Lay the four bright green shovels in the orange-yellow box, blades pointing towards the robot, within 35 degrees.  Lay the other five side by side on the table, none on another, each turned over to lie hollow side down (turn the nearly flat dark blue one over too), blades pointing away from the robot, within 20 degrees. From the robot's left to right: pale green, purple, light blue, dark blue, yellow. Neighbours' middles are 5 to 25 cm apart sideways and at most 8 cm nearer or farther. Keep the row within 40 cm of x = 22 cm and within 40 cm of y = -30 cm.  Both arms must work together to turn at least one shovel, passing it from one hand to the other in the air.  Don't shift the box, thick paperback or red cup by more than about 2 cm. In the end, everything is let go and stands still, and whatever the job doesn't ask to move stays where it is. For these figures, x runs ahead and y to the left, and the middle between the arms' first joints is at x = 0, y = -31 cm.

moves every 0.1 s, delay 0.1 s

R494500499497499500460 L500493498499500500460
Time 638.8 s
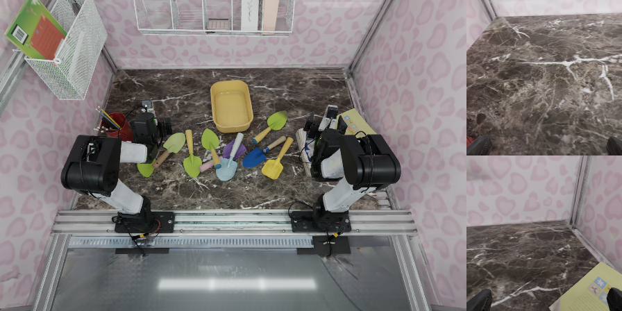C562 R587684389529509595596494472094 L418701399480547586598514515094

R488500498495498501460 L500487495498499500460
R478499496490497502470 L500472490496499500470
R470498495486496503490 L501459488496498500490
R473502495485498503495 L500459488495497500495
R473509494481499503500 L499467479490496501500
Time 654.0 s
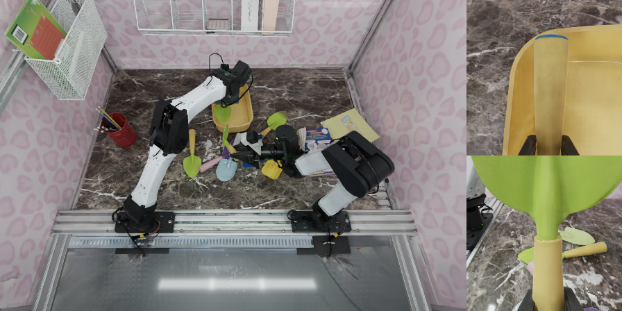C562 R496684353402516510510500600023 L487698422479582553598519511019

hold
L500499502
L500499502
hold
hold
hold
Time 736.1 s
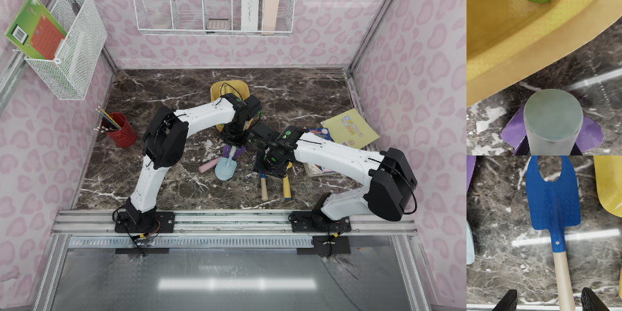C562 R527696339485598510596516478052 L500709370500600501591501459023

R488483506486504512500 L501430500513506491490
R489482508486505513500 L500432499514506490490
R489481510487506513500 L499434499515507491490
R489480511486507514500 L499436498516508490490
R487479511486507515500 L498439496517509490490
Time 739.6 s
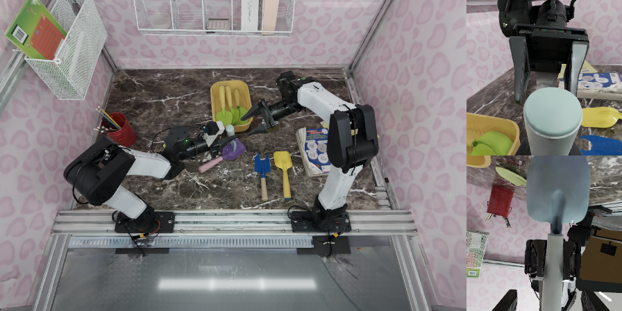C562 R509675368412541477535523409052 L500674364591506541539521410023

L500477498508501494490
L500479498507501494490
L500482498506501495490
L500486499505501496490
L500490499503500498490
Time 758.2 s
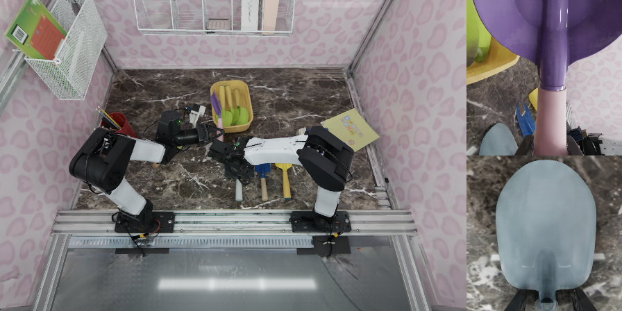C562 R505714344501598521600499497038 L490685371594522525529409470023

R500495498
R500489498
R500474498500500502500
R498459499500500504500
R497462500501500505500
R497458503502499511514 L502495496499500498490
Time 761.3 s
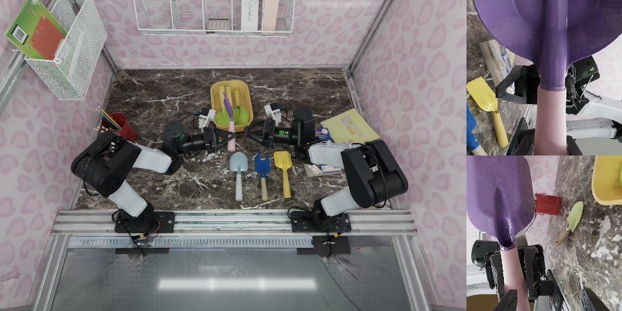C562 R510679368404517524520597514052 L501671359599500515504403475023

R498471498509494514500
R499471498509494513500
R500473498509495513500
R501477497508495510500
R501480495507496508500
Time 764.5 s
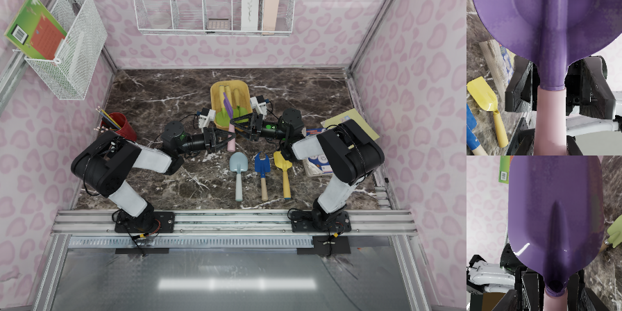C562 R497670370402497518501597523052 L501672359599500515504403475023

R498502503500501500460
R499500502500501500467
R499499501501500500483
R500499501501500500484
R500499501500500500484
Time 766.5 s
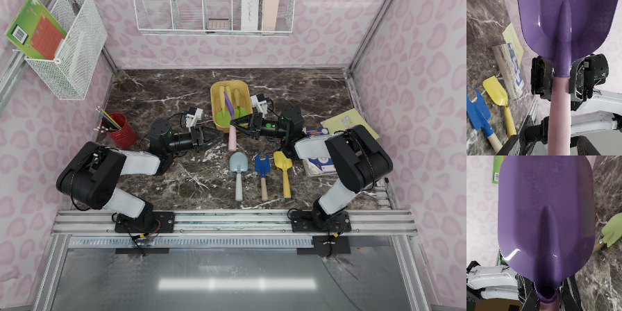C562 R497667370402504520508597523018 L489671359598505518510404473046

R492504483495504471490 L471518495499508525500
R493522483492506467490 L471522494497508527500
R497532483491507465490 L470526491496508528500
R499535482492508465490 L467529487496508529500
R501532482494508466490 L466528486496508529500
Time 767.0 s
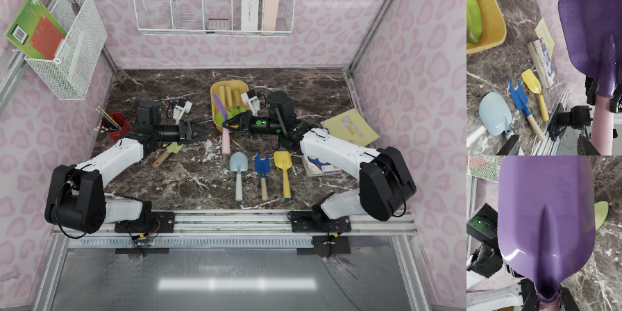C562 R491664364409534523539590520018 L477673363594531516535413466046

R502531483496508467490 L465530486496507529500
R503533485497508467490 L464529486497506529500
R503540486496508467490 L464526488498506529500
R504544487496509467490 L463523490499506529500
R504544487497509467490 L463522493500506529500
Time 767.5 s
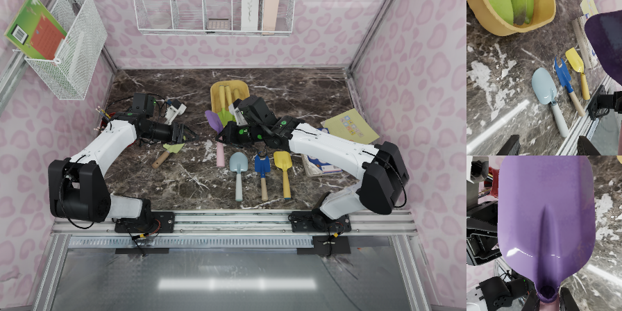C562 R487673356429566525570570515018 L465681362579561512560430462046

R504541487497509468490 L462521494500505529500
R504540488498510469490 L461521495500505529500
R505540488498511470490 L461519497500504529500
R506542487498511469490 L460518499500504529500
R506541487498511470490 L460517499500504528500
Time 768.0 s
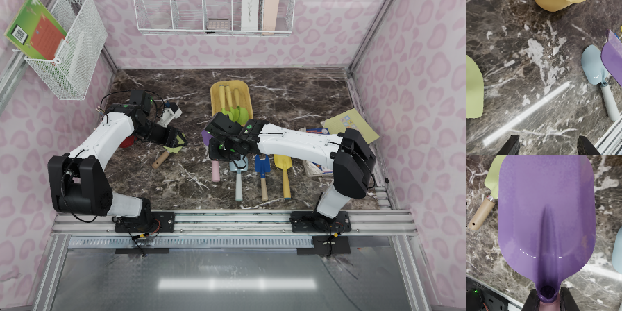C562 R483688349460588525592539510018 L452688362555583510577455455046

R510528492499509478490 L470512499499502521500
R513525493500509479490 L471510499499502520500
R513520494500509480490 L473509500500502519500
R508520493500508481490 L473508501500502518500
R510519492499506483490 L476507500500501517500
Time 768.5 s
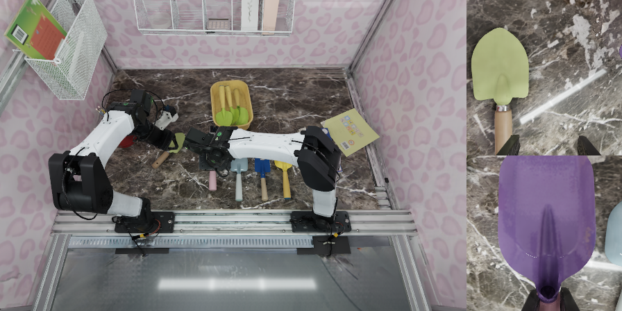C562 R480698346485596525599515504018 L442694363532594511584477450046

R514514494499506486490 L479506500500501515500
R515508497500505489490 L482505499499501513500
R513506498501505491490 L484505499499501511500
R511507497501504492490 L486505499499500510500
R510506497500504493490 L489504499499500508500
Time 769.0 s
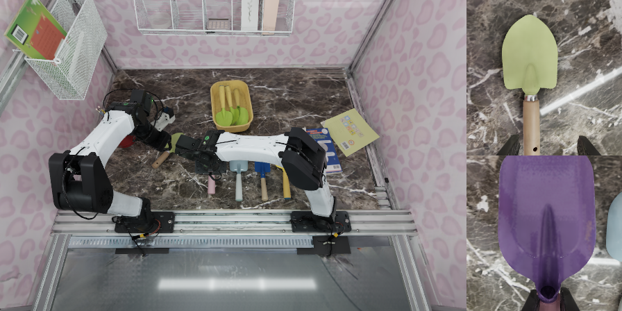C562 R480702344495597524600505501018 L435696364517598513585492449046

R510505498500503493490 L490504498499500507500
R511503499500503494490 L490505498498500507500
R511503499500503495490 L491505497498500507500
R511503498500503495490 L493505497498500505500
R511503499500503495490 L496504497498500504500
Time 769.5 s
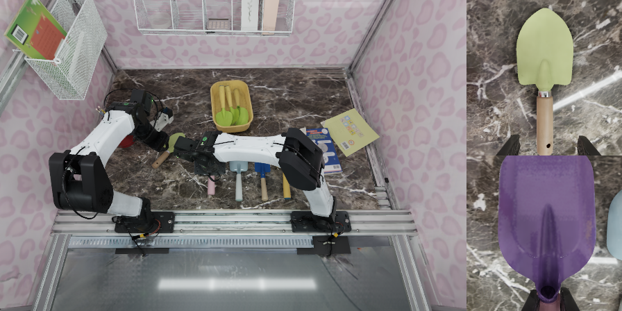C562 R480702343497597524600503500018 L432696364510598514585499448046

R510503499500502495490 L497504496498500502500
R507503499500502496490 L498503496498500502500
R504502499 L498503496
L499502496
L500502496
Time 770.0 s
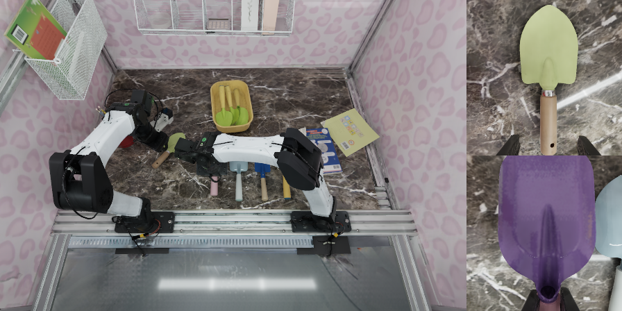C562 R483703343503597524600498498018 L431697364508599515585501448046

R498499500 L500502496
L500501497
L500501498
hold
hold
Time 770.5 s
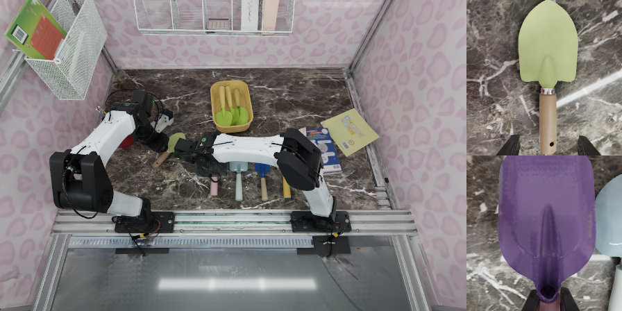C562 R483703343503597524600498497018 L431697364507599513585501447046

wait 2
R500504500 L499508499
R500509499501499500490 L498516497500499499500
R500518499 L498530497
R501527499 L499537502
R503526499 L500528507503499499500
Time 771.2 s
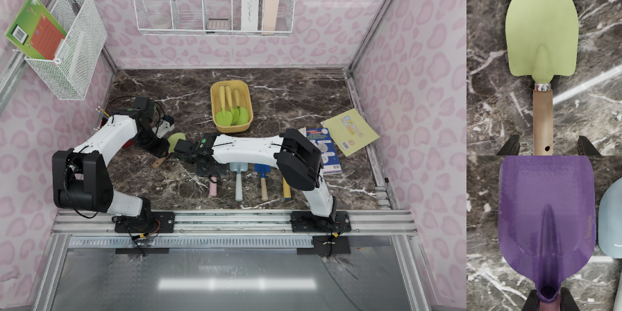C562 R482705343502597525600499498018 L430704360507599509585499447046

R503522500 L501524514505499499500
R501517501 L502523519506499499500
R502512501 L502522517506499499500
R503510500 L502518513505500499500
R504508500 L501507513506500499500
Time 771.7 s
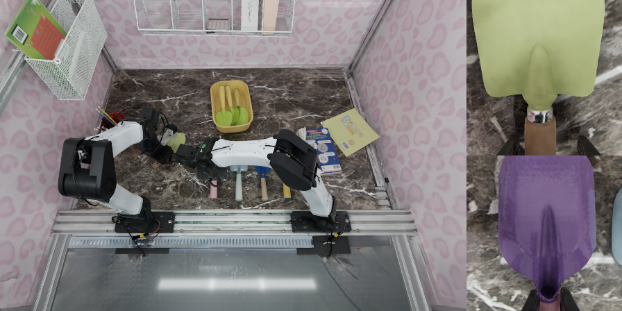C562 R482711343502597525600499498018 L430716360507600507585498448046

R504506500 L501501512505500499500
R505507499 L501502512505500499500
R505507499 L501501513505500499500
R505506499500500498522 L501501513505500499500
R503503500500500499522 L501501512505500499500
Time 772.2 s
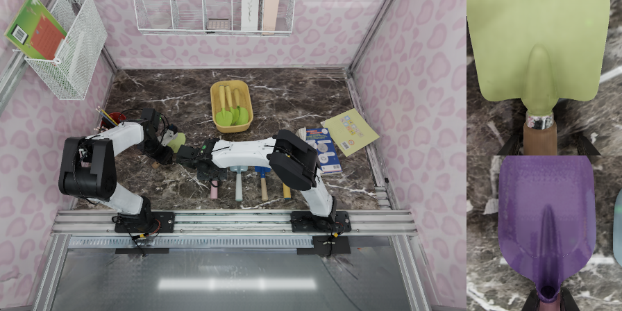C562 R482712343502597525600498498019 L430717360507600507585498448046

R501501500500500499518 L502501512505500499500
L502501512505500499500
L501501512505500499500
L501501512505500499500
R501494499 L501501513505500499460
R500488498 L501502512505500499460
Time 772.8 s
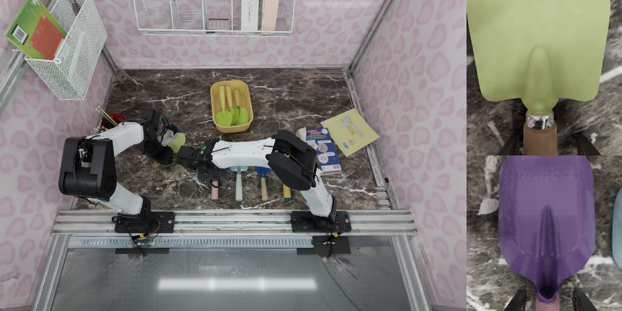C562 R483712343503597525600498498038 L430717360507599508585499448035

R501473497499500501500 L502501509504500499476
R499459497500500504500 L502501509504500499478
R498462498500500505500 L502501508504500499478
R499456499500500511514 L501496509504500499478
R500453501500500517514 L501491509504500499490
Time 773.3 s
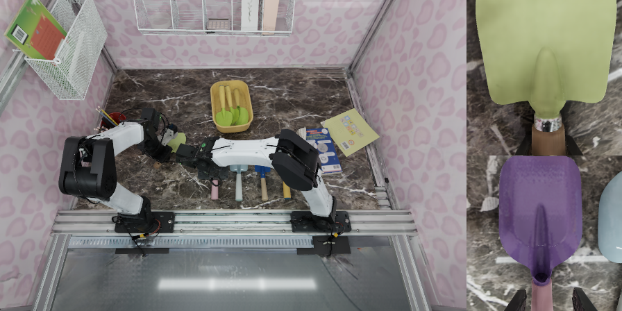C562 R484708342504597525600496498042 L430717361507599509585499448023

R503454503499499524507 L504480509504499497490
R504459506498499528500 L507469509503498494490
R502465509497498531500 L514460510502496488490
R497468509498497533500 L522457509502494482490
R493468508499496534500 L526460504499492476490
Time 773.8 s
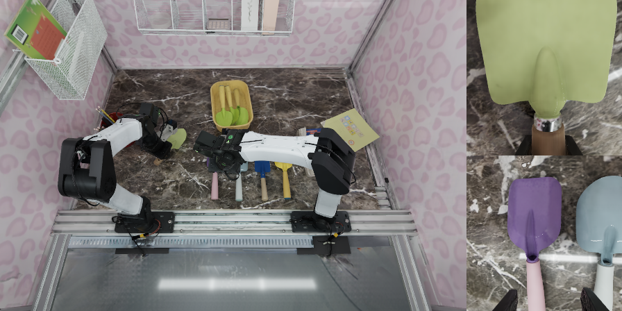C562 R490697343483595525598519496052 L433711363511599510586495449023

R490466507499495535500 L530464500497491473490
R489464508500494537500 L532465500496490471490
R489463509501494537500 L534464501497490470490
R490462509501494537500 L534463503498490469490
R488460508502493538500 L534462504499490468490
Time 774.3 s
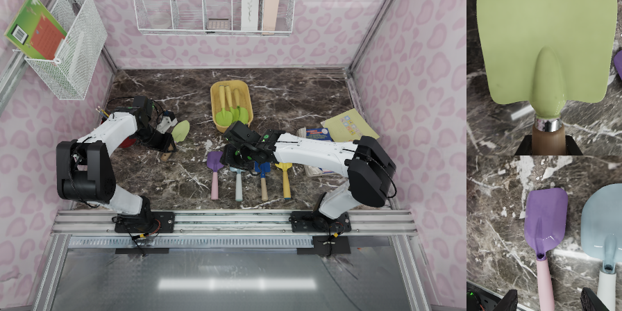C562 R495693347453585523587550494052 L442702363538592507586468461023

R488459508503493538500 L534461506499489468490
R489458507504493538500 L534460506500489468490
R488455508504493539500 L534461506500490468490
R489453508505493540500 L534462506500490467490
R489451508505493540500 L533464506500490467490
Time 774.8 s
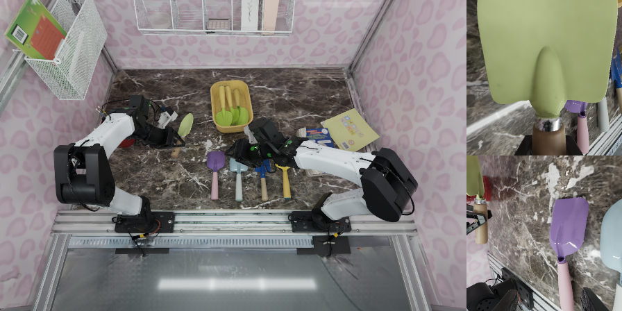C562 R498690350427565523565576491052 L453693364565576509575439476023

R489448507506493540500 L534463507500490467490
R488445507507493540500 L535461509501490467490
R489444507508493540500 L536459511502491467490
R489447507507493538500 L537457512503491467490
R491449506507493537500 L536455514504491467490
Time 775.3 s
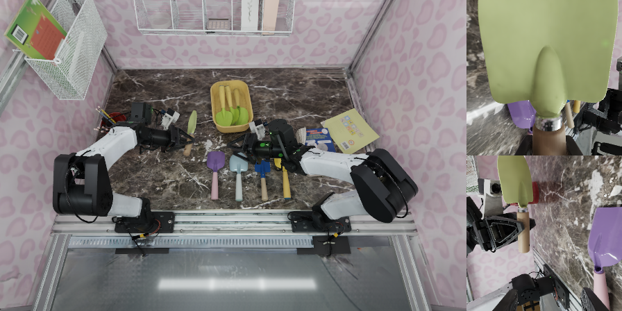C562 R497685355409535524533594490052 L464688363584552516553416494023

R492449503509493532500 L536452515505491467490
R494451499510494526500 L533450517506492469490
R497453496511494520500 L526450517508494474490
R499461495510495515500 L521451517510494478490
R500472495508496510500 L517457515510494481490
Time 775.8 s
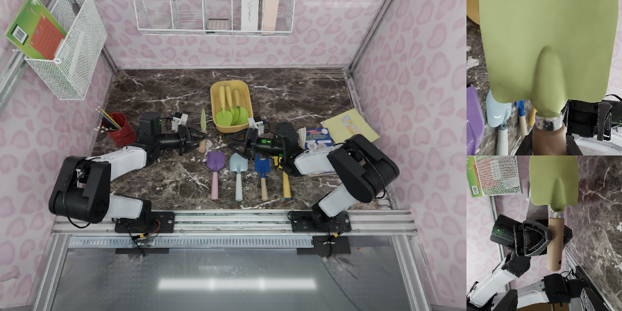C562 R494678358403510523508599491052 L477682365594526524526403506023

R501480495507496507500 L515463512509494484490
R501484495506496506500 L512467511509495486490
R501485495506496505500 L509469510509495488490
R501487495505497504500 L506471509510496490490
R500490496504498503500 L506474507509496491490
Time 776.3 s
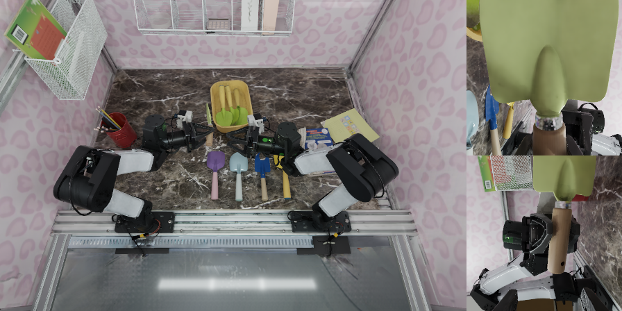C562 R494674358402504521503600495052 L482677367595513529511401508023

R500493498503499502500 L506475506509496492490
R500495499 L507476505508496492490
R501497500 L505478505508497493490
L502480504508498494490
L499481504509498495490
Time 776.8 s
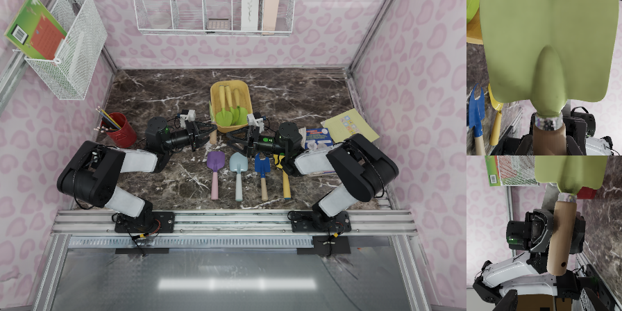C562 R494672357402501520501600498052 L485674368595507531505400508023

L499482503509498496490
L499483502509499497490
L499484502508499498490
L500486501507499498490
L500488501506499498490
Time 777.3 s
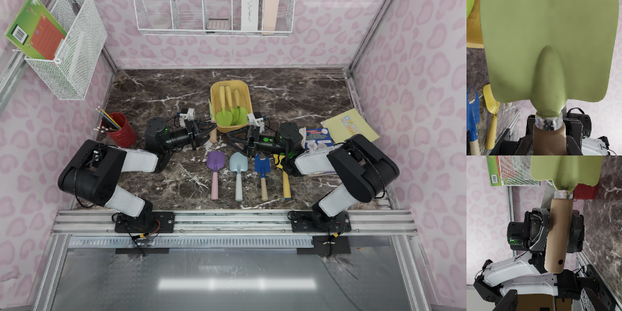C562 R494671357402501520500600499052 L485672369594504533502400506023

L500490501505500499490
L500493500504500499490
L500495500
L500496500
L500498500
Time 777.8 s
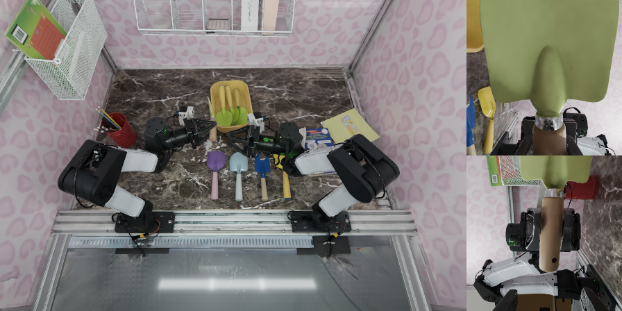C562 R494671357402501520500600499052 L485670369594501533501400502023

hold
hold
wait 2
R493500503499500500500
R486499507498500500500
R472499512497500500500
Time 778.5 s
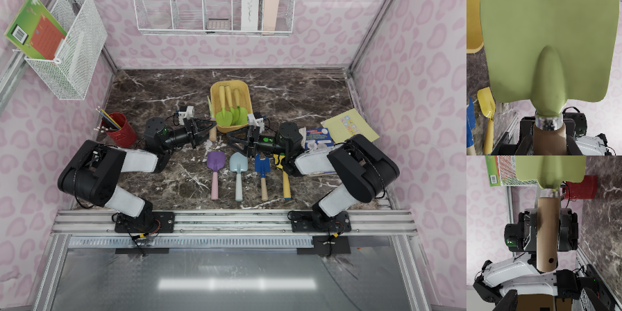C562 R494672357402501520501600498052 L485670369594501533501400501023

R460498516496500500500
R460500514496501500500
R468502512496502500500
R481503510497502500500
R489503508497502500500
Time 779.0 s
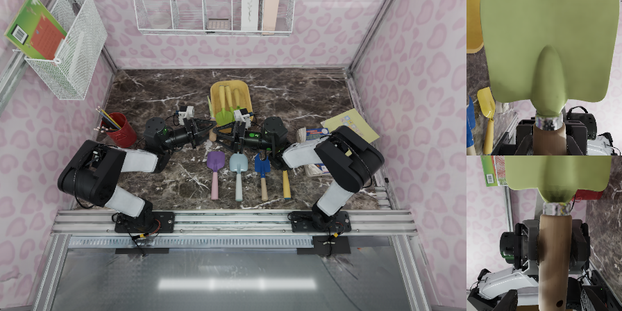C562 R482671360402501518501600497052 L485670369594501533501400501023

R493502506
R494501505
R494501504
R493501504
R494501503499501500460
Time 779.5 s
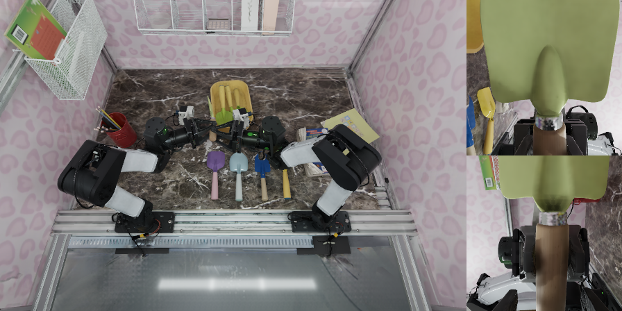C562 R481671361402502519501600495052 L485670369594501533501400501023

R496501502499500500460
R499500501500500500468
R499499501500500500479
R499499501500500500479
R499499501500500500479
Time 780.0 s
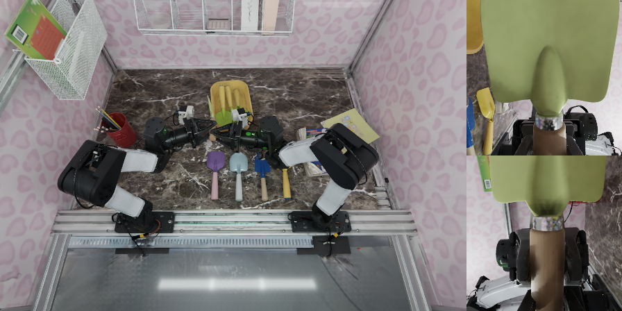C562 R480672362402502520501600495023 L485669369594501534501400500023

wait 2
L501501500499500500524
L501501499499500501524
L501501499499500501520
R501498498 L500503499
R501497498 L499504499
R501497498 L499504500
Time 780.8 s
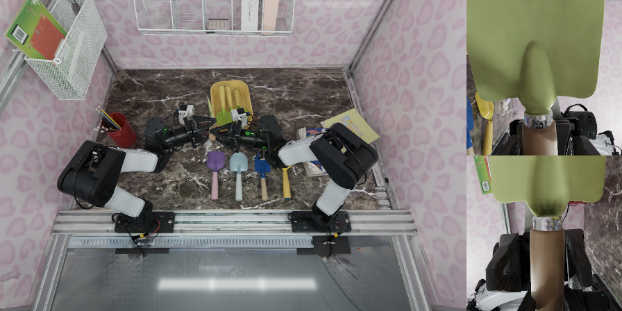C562 R480672362402503520502600493023 L485669369594500533501400499046

R504497498 L492503497
R507497498 L486503495
R506495496502500498490 L474503489500501503500
R505493493502500494490 L464507485500502506500
R495489490503500487490 L462510484501504513500
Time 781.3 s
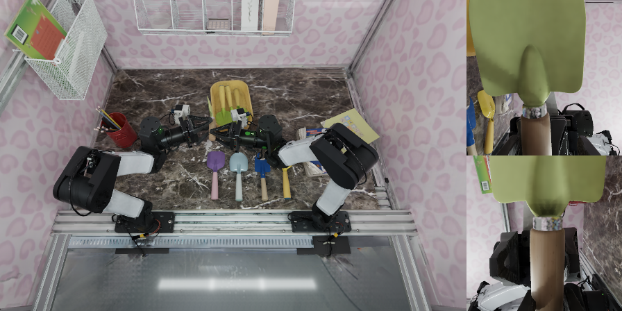C562 R480672362402504520503600492023 L480667369594501535502400498046

R483487488503500481490 L466513483501507519500
R474491487504500475490 L471520484499509524500
R474503487503501471490 L473524485498510527500
R480520488501503467490 L473533483497510528500
R485531488500504464490 L471539479496510528500
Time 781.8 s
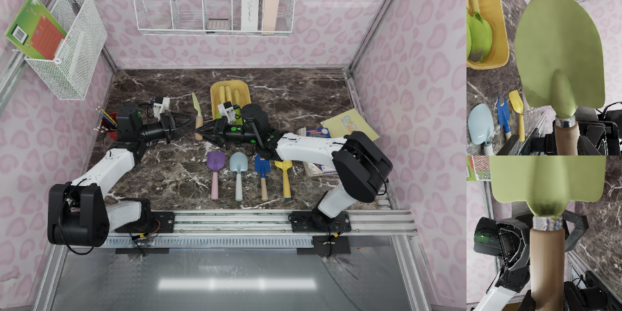C562 R470663357404522518522597498023 L466665369591519536526404486046

R488538487500504464490 L470539477496510528500
R489545487501503463490 L470538476497510528500
R494551486501503463490 L470536477498509528500
R497552486501503463490 L469533478499509528500
R501550485502503465490 L469529481500508527500
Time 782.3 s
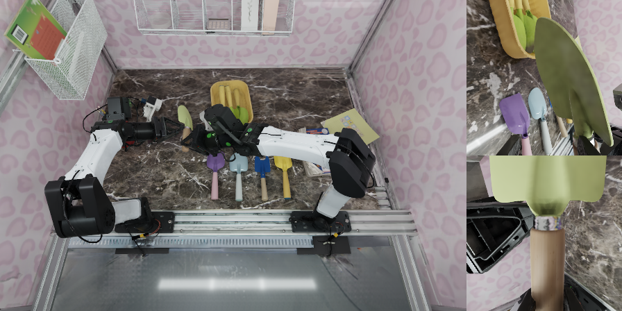C562 R460671350419556519556582498023 L453674366581549531556420478046

R502547484503503466490 L469526483500507526500
R506549481502502465490 L475520486500506521500
R508551478502502465490 L480515490499505516500
R513553475501501464490 L488509494499504509500
R516554471500501463490 L494504498499502504500
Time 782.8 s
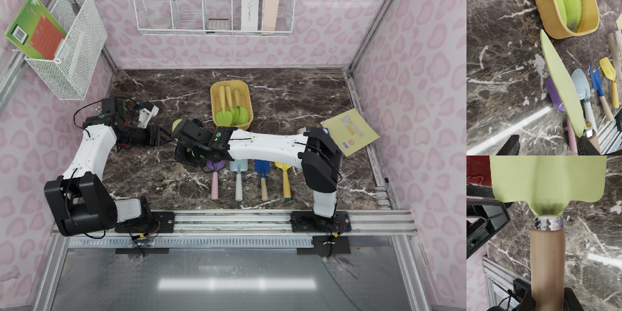C562 R454684344444580523582558499023 L443681362567569528575440471046

R520547474500502465490 L497504497
R523538482501504468490 L498504496496500500500
R526529489502505473490 L499504496496500499500
R526523491502505476490 L499504497496499499500
R526520492502505478490 L500503498496499499500
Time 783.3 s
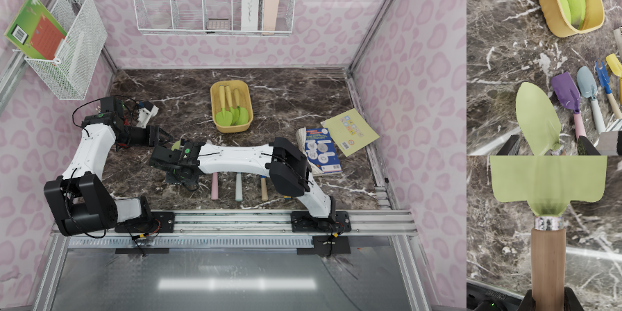C562 R453698333471594521596529501023 L442681362565571528576443468046

R524518493502504480490 L500501498
R524516494502503482490
R524515496502503483490
R522512498502503485490
R520511498502503486490
